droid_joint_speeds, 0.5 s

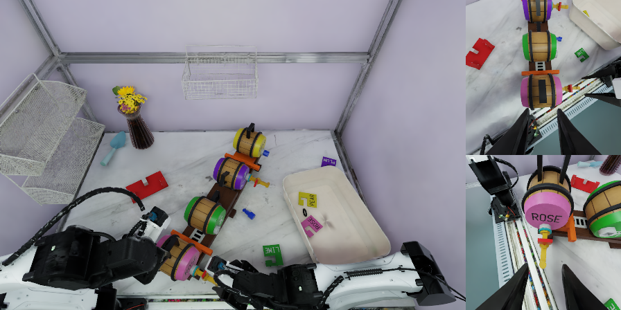R joints 92 52 32 -23 21 17, 51 -25 143, 33 69 -64, 91 -42 1, 46. L joints -82 57 71 -80 -24 -47, 91 123 252, 45 -33 -83, -52 -85 6, 40. Camera -126 -55 884, 64 -1 -77, -2 -100 0

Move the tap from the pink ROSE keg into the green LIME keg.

[0.04, 0.10, -0.19, 0.28, 0.04, 0.03, 0.52, 0.00, 0.00, 0.00, -0.01, -0.01, -0.01, 0.58]
